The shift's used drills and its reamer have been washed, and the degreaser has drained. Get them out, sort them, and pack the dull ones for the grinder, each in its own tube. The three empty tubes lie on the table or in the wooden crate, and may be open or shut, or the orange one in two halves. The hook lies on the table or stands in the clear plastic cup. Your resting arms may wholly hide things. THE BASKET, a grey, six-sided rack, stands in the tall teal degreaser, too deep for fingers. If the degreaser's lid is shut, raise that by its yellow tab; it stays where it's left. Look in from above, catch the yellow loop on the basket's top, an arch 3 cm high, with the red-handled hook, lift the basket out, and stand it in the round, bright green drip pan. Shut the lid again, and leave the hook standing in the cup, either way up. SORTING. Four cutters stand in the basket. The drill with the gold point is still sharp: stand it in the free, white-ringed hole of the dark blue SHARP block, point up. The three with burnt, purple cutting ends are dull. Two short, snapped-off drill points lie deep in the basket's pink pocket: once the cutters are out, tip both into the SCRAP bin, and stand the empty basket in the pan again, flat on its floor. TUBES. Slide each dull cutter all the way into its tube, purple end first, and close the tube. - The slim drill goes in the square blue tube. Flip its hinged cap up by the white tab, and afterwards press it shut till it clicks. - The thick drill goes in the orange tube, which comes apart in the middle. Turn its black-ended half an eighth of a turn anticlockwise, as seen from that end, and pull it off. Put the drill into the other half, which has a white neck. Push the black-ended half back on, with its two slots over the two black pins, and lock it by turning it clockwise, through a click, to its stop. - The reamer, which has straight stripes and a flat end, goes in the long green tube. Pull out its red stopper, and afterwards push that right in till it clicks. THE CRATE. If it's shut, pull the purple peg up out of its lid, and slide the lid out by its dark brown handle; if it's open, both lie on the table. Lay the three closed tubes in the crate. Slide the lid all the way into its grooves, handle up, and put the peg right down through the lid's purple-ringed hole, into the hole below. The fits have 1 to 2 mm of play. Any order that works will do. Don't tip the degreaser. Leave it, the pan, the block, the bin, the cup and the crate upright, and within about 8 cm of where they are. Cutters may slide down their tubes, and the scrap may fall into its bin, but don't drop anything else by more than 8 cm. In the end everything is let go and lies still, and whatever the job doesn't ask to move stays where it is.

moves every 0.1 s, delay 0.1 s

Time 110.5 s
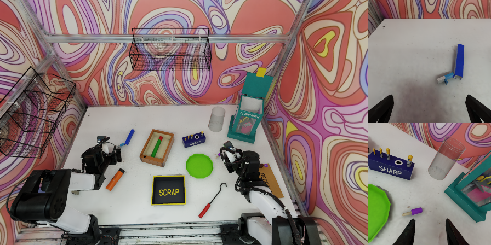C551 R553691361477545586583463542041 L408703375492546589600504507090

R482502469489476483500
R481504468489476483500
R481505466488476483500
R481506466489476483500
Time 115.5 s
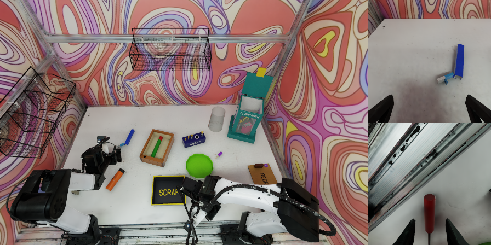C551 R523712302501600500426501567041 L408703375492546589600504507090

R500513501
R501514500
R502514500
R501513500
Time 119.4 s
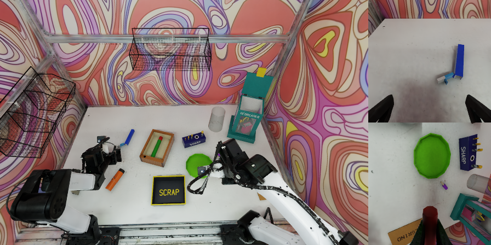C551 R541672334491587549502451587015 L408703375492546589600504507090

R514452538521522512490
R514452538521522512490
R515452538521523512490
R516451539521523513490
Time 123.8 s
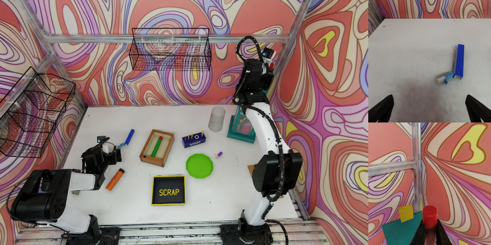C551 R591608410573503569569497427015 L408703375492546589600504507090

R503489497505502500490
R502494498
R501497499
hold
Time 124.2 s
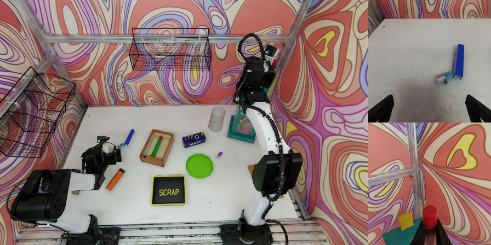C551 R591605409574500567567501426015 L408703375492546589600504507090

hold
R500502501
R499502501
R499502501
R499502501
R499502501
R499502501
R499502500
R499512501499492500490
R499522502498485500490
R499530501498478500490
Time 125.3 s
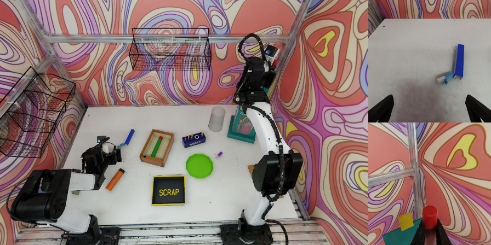C551 R592613410570504571572497430015 L408703375492546589600504507090

R497522499502474500490
R493511498506472501490
R489505499508471501490
R487511500508474501490
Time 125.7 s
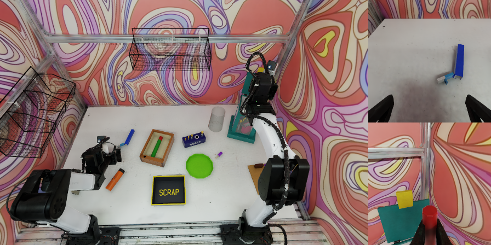C551 R594623410555507583584497445015 L408703375492546589600504507090

R487520500507478501490
R487518499506483500490
R488518499507486500490
R491516497508488500490
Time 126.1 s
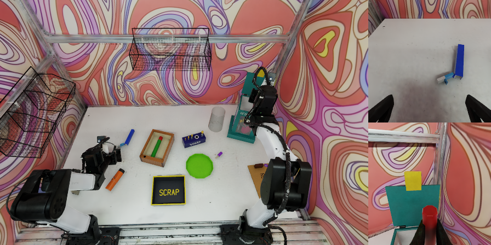C551 R593635411540509591592498460015 L408703375492546589600504507090

R493516496508490500490
R495514496508493500490
R495509497508494500490
R495507498507496500490
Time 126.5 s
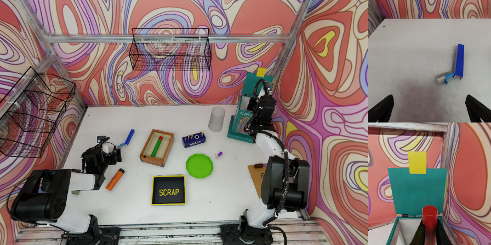C551 R592644410533507594594499467015 L408703375492546589600504507090

R497507499506497500490
R497509500505498500490
R498510500504498500490
R499510499503498500490
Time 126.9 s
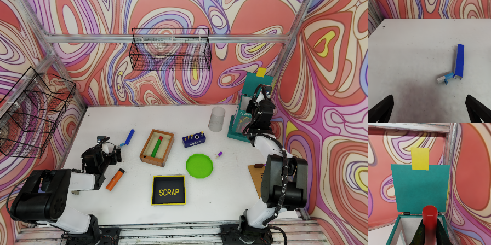C551 R592647410532504595595500468015 L408703375492546589600504507090

R499509498
R499508498
R498509498
R498509499
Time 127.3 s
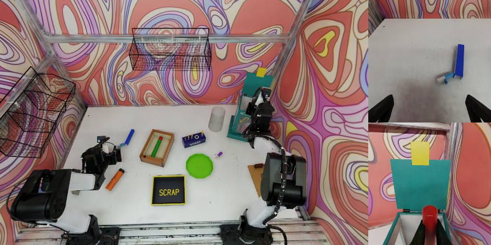C551 R592649410531503595595500469015 L408703375492546589600504507090

R498507499
R498504498
R498502498
R498503498
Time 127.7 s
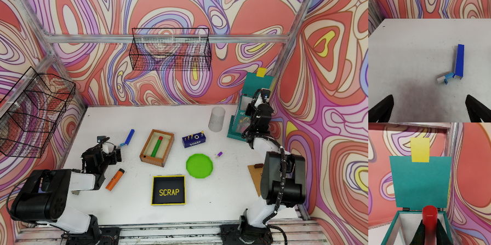C551 R591650410531503595595500469015 L408703375492546589600504507090

R499502498
hold
hold
hold
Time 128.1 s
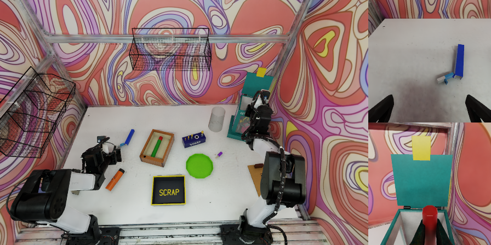C551 R591651410530502595595500470015 L408703375492546589600504507090

hold
hold
hold
R499500501500509501490
R499500503500517501490
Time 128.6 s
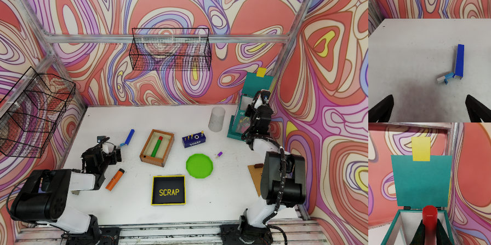C551 R592651409533502594594501467015 L408703375492546589600504507090

R500500504500524501490
R498498506500527501490
R501494505501528500490
R503493504501527500490
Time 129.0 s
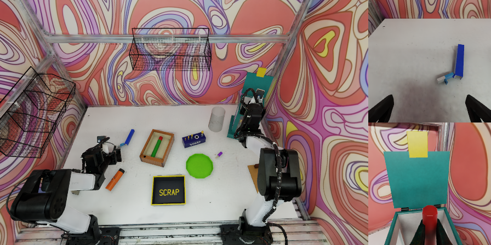C551 R589651412552502585585501448015 L408703375492546589600504507090

R500496504500524500490
R496498506499520501490
R496498503499514501490
R499499500498509500490
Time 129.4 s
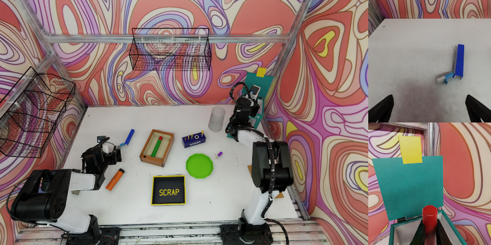C551 R588650415564501577577502436015 L408703375492546589600504507090

R501492497498506500490
R501483498498504500490
R500474499
R499467498
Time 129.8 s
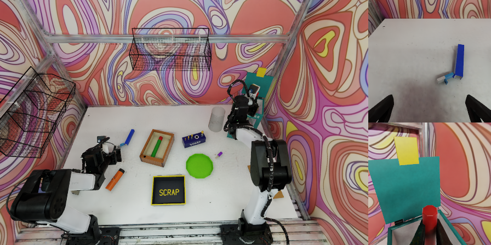C551 R589649414567502574574501433015 L408703375492546589600504507090

R500458497499498500490
R500448496500495499490
R499437497501491499490
R500426497504488499490
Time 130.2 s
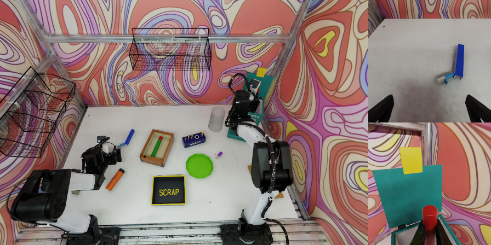C551 R588642416564506577577498436015 L408703375492546589600504507090

R500416495506486499490
R497412491507485498490
R495430491507488498490
R493432490506487498490
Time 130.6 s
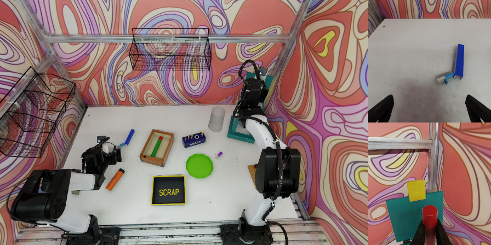C551 R590626416555504583583500445015 L408703375492546589600504507090

R493432490506486497490
R494423489506484497490
R494431487508488497490
R492426484508488497490
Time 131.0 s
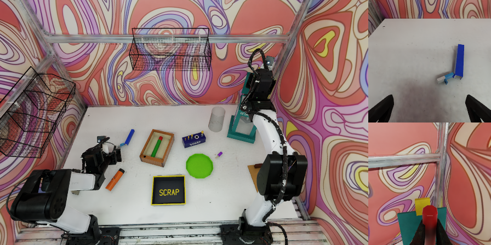C551 R590614416545504589589501455015 L408703375492546589600504507090

R491425483508486496490
R492418484508484496490
R492416483509483496490
R489425485507483496490
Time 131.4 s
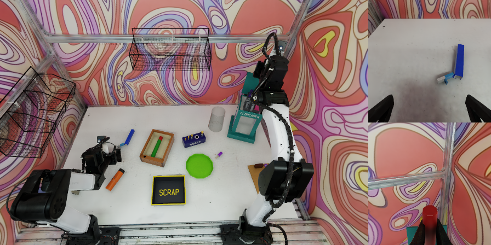C551 R590593413533497594594503467015 L408703375492546589600504507090

R476454483502481496490
R465480479499480497490
R466496480497483497490
R462493471499484497490
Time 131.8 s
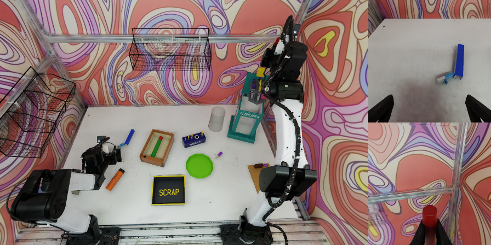C551 R585588411518499598598502482015 L408703375492546589600504507090

R459480462503484497490
R462471460507486497490
R459470458509485497490
R459475459509484497490
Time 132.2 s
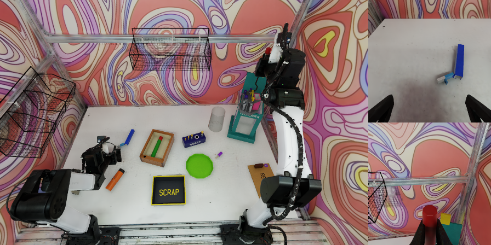C551 R576590403505503600600502495015 L408703375492546589600504507090

R465480466508486497490
R464483467508486497490
R463486466509485497490
R467485469509487497490
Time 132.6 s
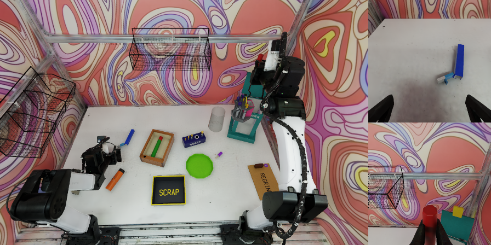C551 R567595396492507599600503508015 L408703375492546589600504507090

R466483467510487497490
R465482467511486498490
R469483469511488498490
R468485468511487498490
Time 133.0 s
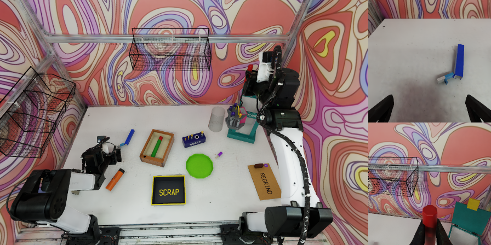C551 R558601389480508598598504520015 L408703375492546589600504507090

R467487468511487498490
R471486471511488498490
R470488470511488498490
R470490470512487498490
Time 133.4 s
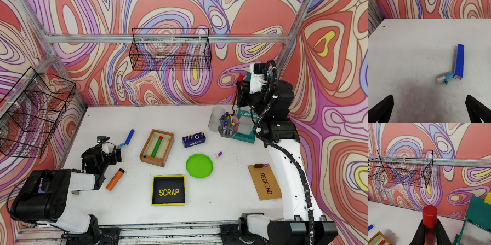C551 R550607382468509594595505531015 L408703375492546589600504507090

R473488472511489499490
R473491472511488499490
R472491471511488499490
R475491474511489499490
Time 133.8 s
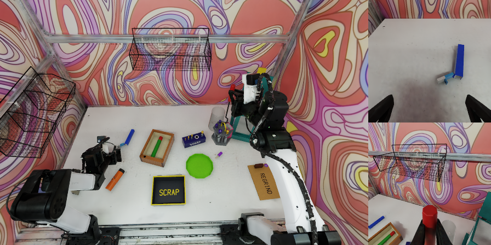C551 R542614376458509590591505541015 L408703375492546589600504507090

R474493473511489499490
R473495473511489500490
R476494475511490500490
R475495475511489500490
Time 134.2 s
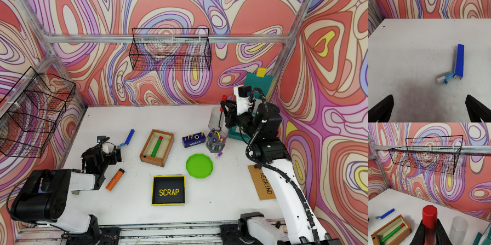C551 R536621370450510586587506549015 L408703375492546589600504507090

R475496475511489500490
R478493477511490500490
R477496476511489500490
R476496475511489501490
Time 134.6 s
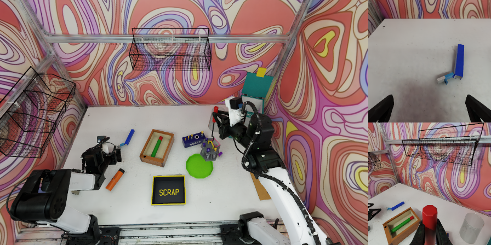C551 R529629365442510581581506558015 L408703375492546589600504507090

R478494477511490501490
R481496479510491501490
R485494484511493501490
R487496485511494501490
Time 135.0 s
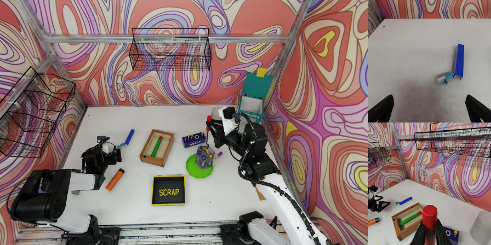C551 R524636360436511576577507563015 L408703375492546589600504507090

R490489488511495501490
R494486491512497502490
R496483493512498502490
R496485493512498502490
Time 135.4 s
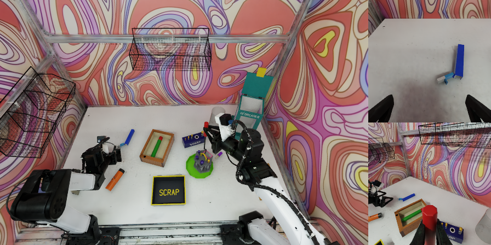C551 R523641359435511575576507565015 L408703375492546589600504507090

R496485494511498502490
R496484494511498502490
R496483494511498502490
R496483494511498502490
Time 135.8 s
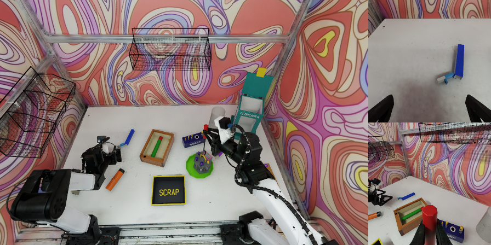C551 R523645359434510575575506565015 L408703375492546589600504507090

R496483494510498502490
R496480494510498501490
R496477494510498501490
R496476494510498501490
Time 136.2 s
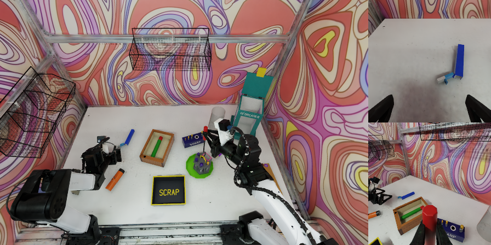C551 R522646359434510575575506565015 L408703375492546589600504507090

R496476494510498502490
R497476494510498502490
R498478495509499501490
R498485497506499501490
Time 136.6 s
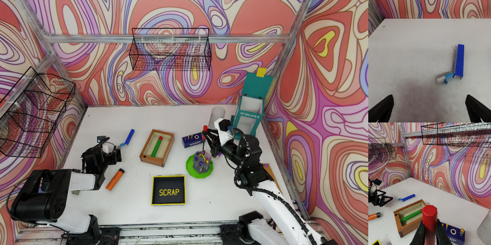C551 R522643358433505574575503566015 L408703375492546589600504507090

R499491499503499500490
R500495501
R500497501
R501497501
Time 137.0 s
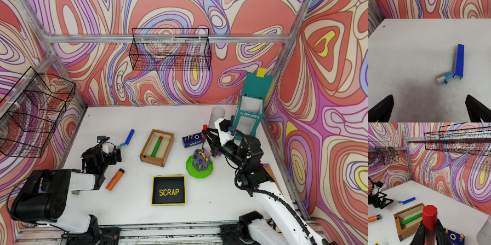C551 R521641357432503574574501567015 L408703375492546589600504507090

R501497502
R501498502
hold
R500503501
